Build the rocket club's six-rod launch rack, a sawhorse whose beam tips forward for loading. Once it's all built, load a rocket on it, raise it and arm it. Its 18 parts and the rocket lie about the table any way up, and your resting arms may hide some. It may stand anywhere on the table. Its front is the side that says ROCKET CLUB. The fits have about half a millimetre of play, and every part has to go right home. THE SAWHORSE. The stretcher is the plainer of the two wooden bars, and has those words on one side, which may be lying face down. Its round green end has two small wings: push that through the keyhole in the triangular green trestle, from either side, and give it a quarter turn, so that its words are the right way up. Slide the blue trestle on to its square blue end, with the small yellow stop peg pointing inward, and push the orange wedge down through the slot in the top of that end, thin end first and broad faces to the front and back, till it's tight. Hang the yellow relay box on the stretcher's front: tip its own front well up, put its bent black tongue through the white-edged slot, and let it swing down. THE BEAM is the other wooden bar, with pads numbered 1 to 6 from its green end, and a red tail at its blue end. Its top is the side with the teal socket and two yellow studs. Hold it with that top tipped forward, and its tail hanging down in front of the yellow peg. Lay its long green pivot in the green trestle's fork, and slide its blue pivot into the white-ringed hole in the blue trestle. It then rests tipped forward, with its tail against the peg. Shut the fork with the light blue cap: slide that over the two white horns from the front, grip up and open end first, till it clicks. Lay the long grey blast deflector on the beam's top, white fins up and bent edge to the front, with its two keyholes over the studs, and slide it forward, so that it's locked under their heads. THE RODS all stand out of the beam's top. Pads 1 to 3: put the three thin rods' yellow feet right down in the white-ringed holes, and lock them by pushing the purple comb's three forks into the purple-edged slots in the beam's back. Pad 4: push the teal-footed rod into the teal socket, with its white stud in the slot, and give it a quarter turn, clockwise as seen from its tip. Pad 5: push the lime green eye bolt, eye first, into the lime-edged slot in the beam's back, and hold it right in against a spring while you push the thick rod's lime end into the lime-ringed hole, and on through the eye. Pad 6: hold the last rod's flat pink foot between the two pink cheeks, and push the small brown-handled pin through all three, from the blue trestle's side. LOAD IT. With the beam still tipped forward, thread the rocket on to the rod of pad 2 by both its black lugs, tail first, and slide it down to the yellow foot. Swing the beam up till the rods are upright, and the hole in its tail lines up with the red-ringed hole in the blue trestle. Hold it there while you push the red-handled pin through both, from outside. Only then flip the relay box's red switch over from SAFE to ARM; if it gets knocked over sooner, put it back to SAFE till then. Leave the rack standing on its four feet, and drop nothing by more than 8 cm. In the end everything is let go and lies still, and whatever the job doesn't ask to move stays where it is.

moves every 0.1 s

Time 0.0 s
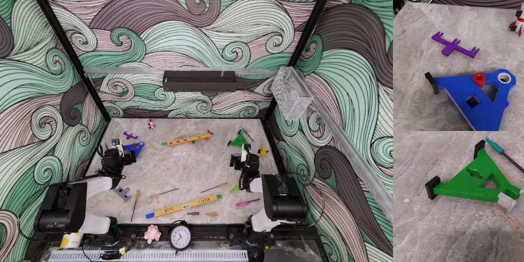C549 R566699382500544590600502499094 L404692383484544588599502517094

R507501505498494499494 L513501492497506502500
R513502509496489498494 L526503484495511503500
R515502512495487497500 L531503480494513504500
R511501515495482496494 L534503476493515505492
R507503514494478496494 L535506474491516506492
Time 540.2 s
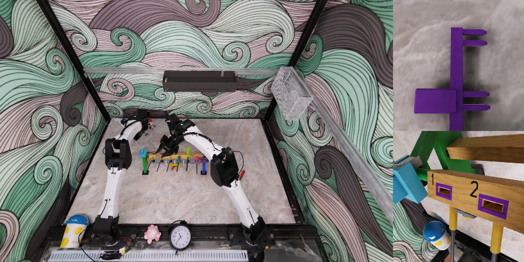C549 R455682372431570482572565474032 L398715429443577527542500591008

R502483505519490510500 L504465483496513501493
R504485504520489511500 L507460476495519501493
R503482506522488512500 L510444483499523500493
R502481506523487513500 L511441488502526500493
R501480505524486513500 L510443491503527500493
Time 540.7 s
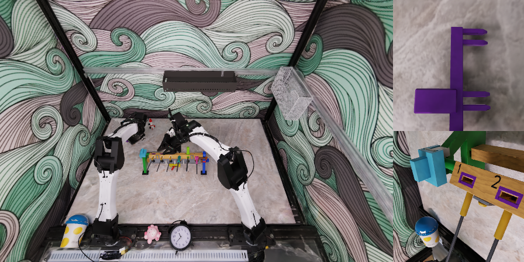C549 R458676372425566488566575499032 L401711416452583527562510578008

R501480504524485514500 L510448489503528501493
R501480503523485514500 L510450490504528502493
R502480503523485514500 L511451489504529503493
R502480503523485514500 L510451489505529504493
R502480502523485514500 L510450489506529504493
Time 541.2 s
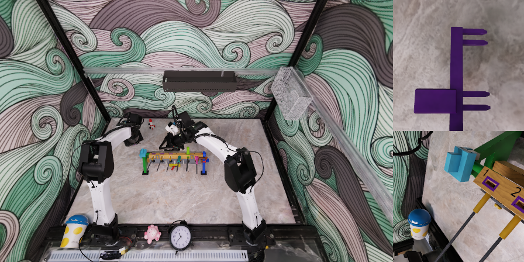C549 R461670373419558493554579529032 L406702407466586537585511552008

R501479501523485514500 L510451488507529505493
R501479501523485514500 L510452488508528505493
R501479500523484514500 L510453488508528506493
R502479500523484514500 L509454488509528507493
R503479500523484514500 L509454487510528507493
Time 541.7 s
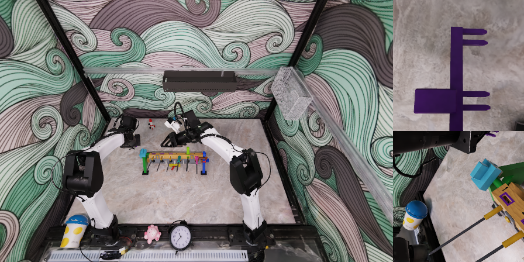C549 R463664373413549493538575554032 L410695399478586546597513523008

R503480499523485513500 L509455486511528508493
R503479498523485513500 L509455487511528508493
R503479498523484513500 L508456488512527509493
R504479498523484514500 L508457487513527509493
R505480498523484514500 L507458486513526510493
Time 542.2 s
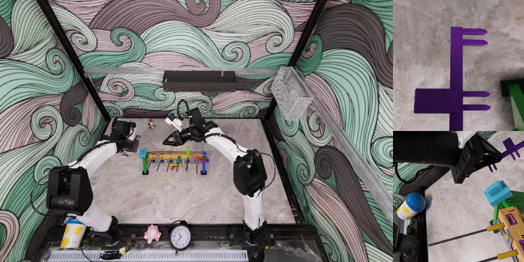C549 R465658374409540491519561577032 L415687389491583555598518489008

R505480497523484514500 L507458486514526510493
R505480496523484513500 L508457487515526511493
R504480495522484513500 L508458486515526511493
R505479495522484513500 L508459485516525511493
R505477496523484514500 L508460485516525511493
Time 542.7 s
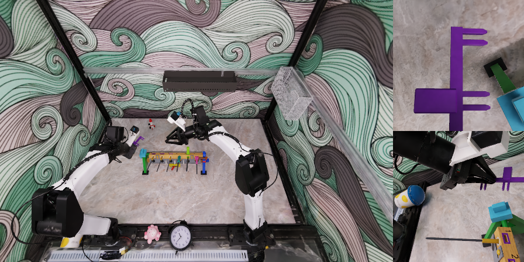C549 R468651374406530485496536593032 L419678380504577564586530459008

R503481497517488511500 L508461484516525512493
R501488497509491507500 L508461484517525512493
R499494497503494504500 L509463483517524513493
R499495498501496503500 L509464482517524513493
R498498498499496502500 L509464482518523513493
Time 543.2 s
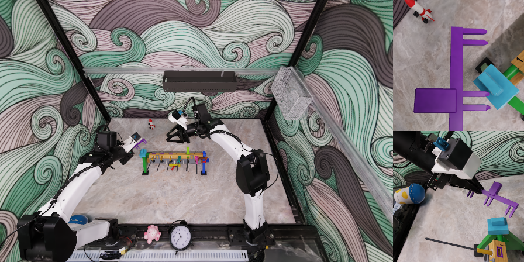C549 R469647373405526482488523596032 L423670372516569570566546440008

R499499499498497502500 L509465481518523513493
R498500499498498501500 L509467480518522514493
R499504501 L509467479518522514493
R499506502 L509469478518522514493
R499506502 L509470478518521514493
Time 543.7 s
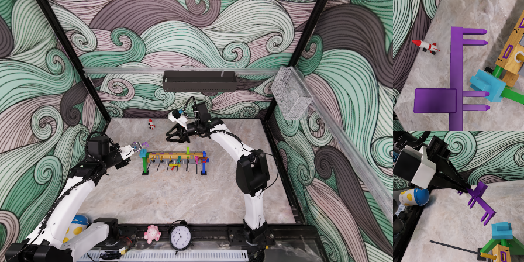C549 R468646372405524479485523596032 L426663364527560576540564435008

R499506503 L509471478518521515493
R499505502 L510471477518520515493
R500503502 L511472478519520515493
L512474480519519515493
L517478488520519515493
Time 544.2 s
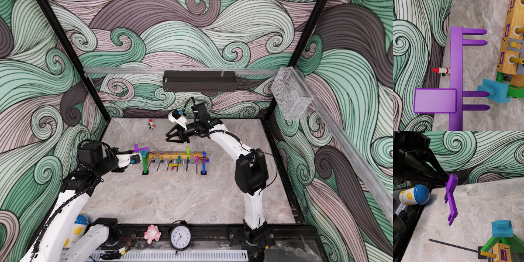C549 R468647373405524479485524596032 L430656357536551578513580441008

L522482495520519515493
L529485507520518514493
L531483515521516513493
L526480518521512510493
L518481519520507508493
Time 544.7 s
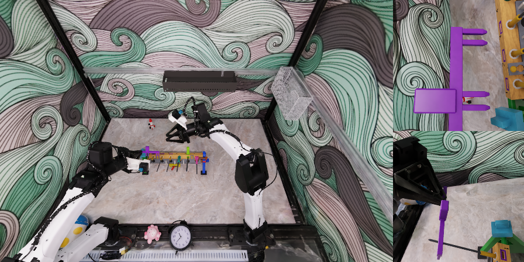C549 R468647373405524479485524596032 L441659359548548574487587452008

L513479517518505506493
L511475515518503504493
L509474514517503502493
L507476511515502502493
L506478509514501501493
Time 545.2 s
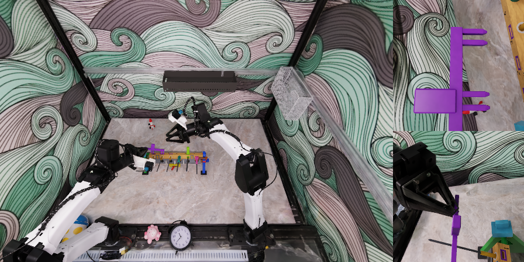C549 R468647373405524479485524596032 L446659363550545574480589460008

L507479508513501501493
L507480508512501501493
L506480508512501501493
L503479506511500501493
L501478504510499500493
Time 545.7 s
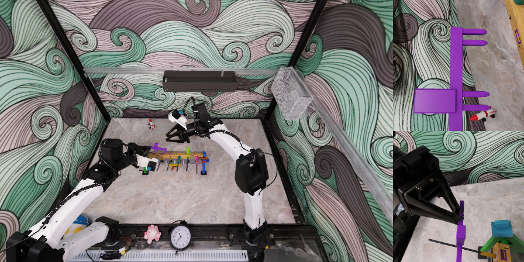C549 R468647373405524479485524596032 L449660365552543574476590464008

L499478503510499499493
L499479503509498499493
L499479502509498499493
L499481502508498499493
L499482501507499499493
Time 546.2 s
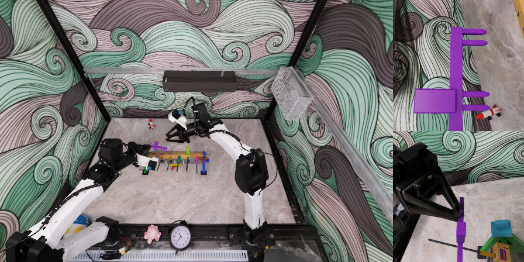C549 R468647373405524479485524596032 L449657366551540576476592468008

L499485500506499499493
L499490500504499499493
L500494500
L500499500
hold
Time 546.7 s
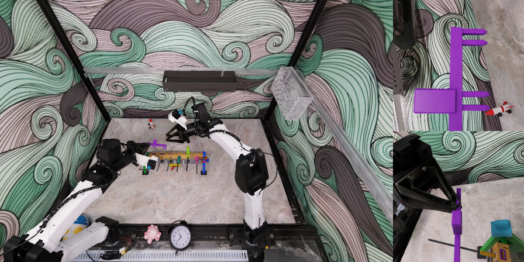C549 R468647373405524479485524596032 L448654366551536578477593472008

hold
R488502496501501500500
R479504493
R480505494502502500500
R477506491
R480505494
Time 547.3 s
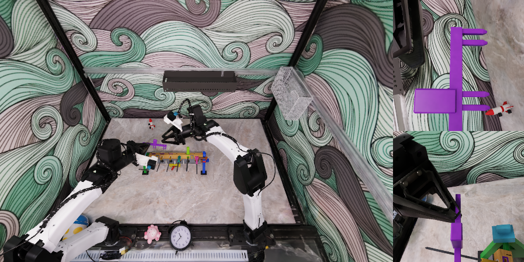C549 R463648372405525481487524596032 L448654366551536578477593472008

R481504496
R486505497
R488507498
R488510498
R487511498
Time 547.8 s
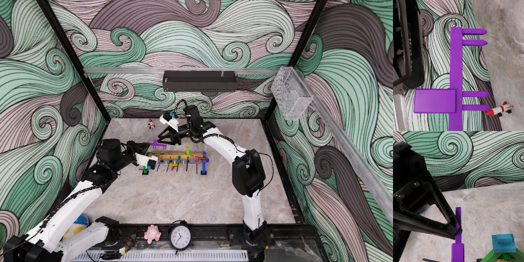C549 R459648371405525482488523597032 L448654366551536578477593472008

R486511496
R487510496
R487508497
R490507497
R493506498
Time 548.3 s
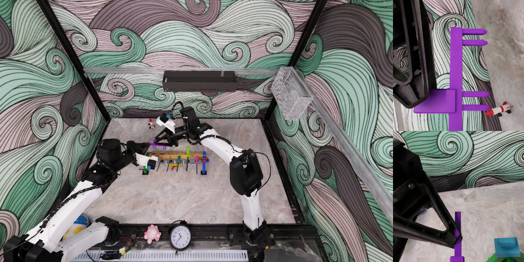C549 R455650370405525482488524596032 L448654366551536578478593472008

R495505498
R496504498
R496504498
R496504498
R496505498
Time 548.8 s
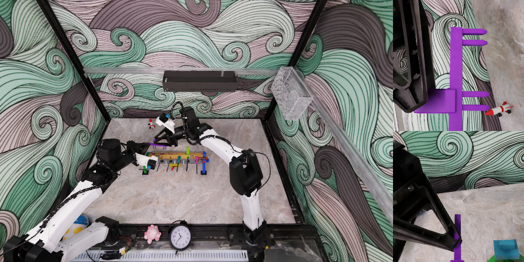C549 R455649370405525482488523597032 L448654366551536578478593472008

R497506498
R499506499
R500503500
hold
hold
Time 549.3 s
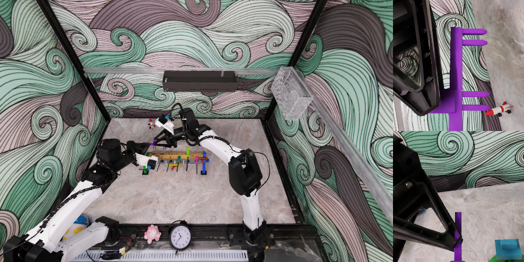C549 R454651370405525482488523597032 L448654366551536578478593472008

R500499500500500500467
R500499500500500500467
R500499500500500500487
R500499500500500500491
R500499500500500500491
R501499500500500500491
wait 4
L500500500500501501514
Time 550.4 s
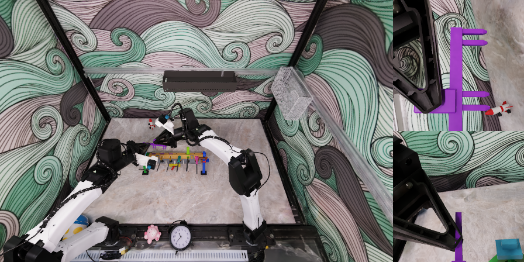C549 R454651370405525482488524596009 L448654366551536578478593472008

L500500500500501501509
L500500500500501501507
hold
hold
hold
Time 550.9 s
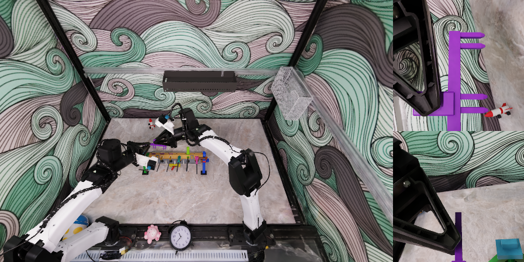C549 R454651370405525482488524596009 L449655366552536578477593472017

hold
R501511509497500497491 L496496495
R501523518494501494491 L492493489
R501534525491501491491 L489490484
R503542527488501489491 L486488481
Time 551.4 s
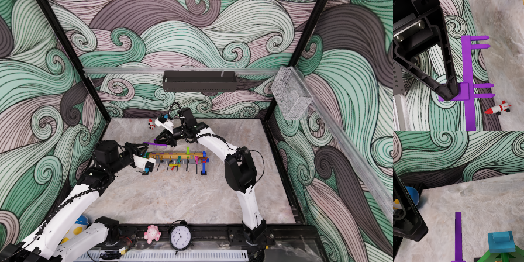C549 R453655374406528481489527596009 L447653363552536578476593472017

R504544525487501488491 L487491480
R504541521488501489491 L488493481
R504537516489500489491 L492497487
R504532513490500490491 L496499493
R504528511491500492491 L499499497
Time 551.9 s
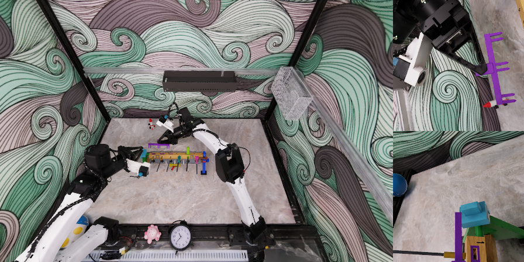C549 R453671385410538478496541591009 L443651357552536578476593472017

R504525508492501493491 L499498499
R504521506493501493491 L499496500
R503516505495500495491 L499495500
R502513502496500496491 L499495501
R502513497497500497491 L499495501
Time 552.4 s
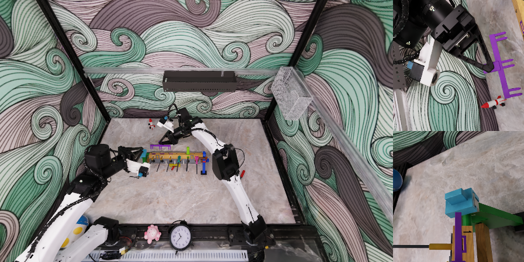C549 R454677387412542476498547588009 L443651357552537577476593472017

R502514495497500498491 L499496501
R501514495 L500497500
R500508496
R499498498
R499492500503500501491
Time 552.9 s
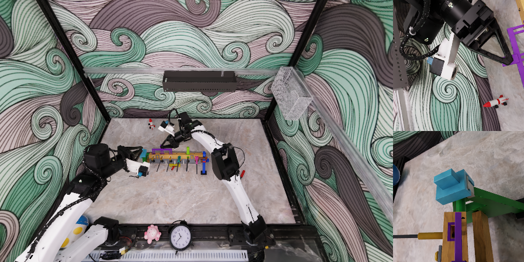C549 R455684386413543475500551586009 L443650357552536578476593472017

R499490499
R500490499
R500490498
R500490498
R500490498
R500490498
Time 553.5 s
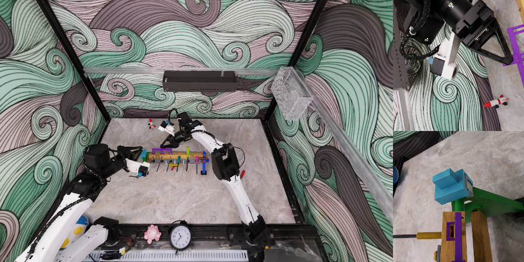C549 R455684386413544475500550587009 L443650357552536578476593472017

R499491498
R499491498
R498492499
R498494499
R499497500
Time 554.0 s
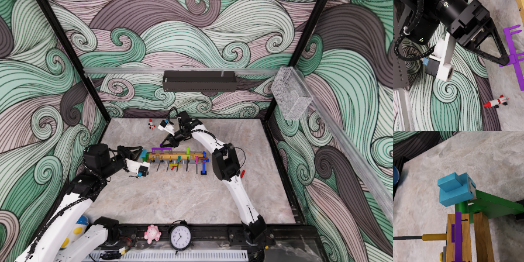C549 R455682386413544476501549587009 L443650357552536578476593472017

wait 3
R500501499
R500503498
R501504497
R501506496499500502491
R501506496
R500506498
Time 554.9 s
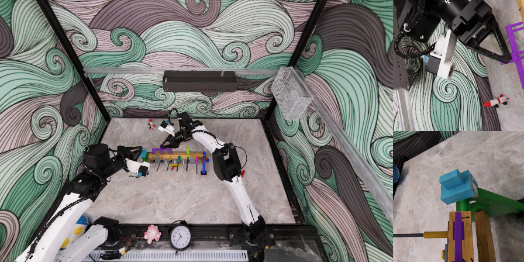C549 R455682385413544476500548588009 L443650357551536578476593472017

R499503499
R499503499
R500503498
R500504498
R500503498
